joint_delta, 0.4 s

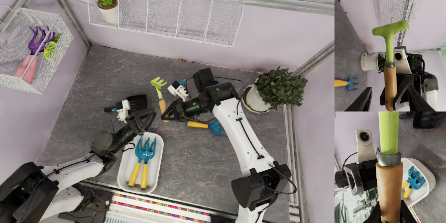R joints 28 127 121 -74 -59 8, 339 38 213, -32 81 -50, 24 -44 -87, 23. L joints -26 88 22 72 12 -88, 346 92 211, 78 -62 9, -10 2 100, 55. Camera 152 -2 781, 35 7 -94, 19 -98 0

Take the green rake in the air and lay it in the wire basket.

R500493500511498500477 L500503502503499499501
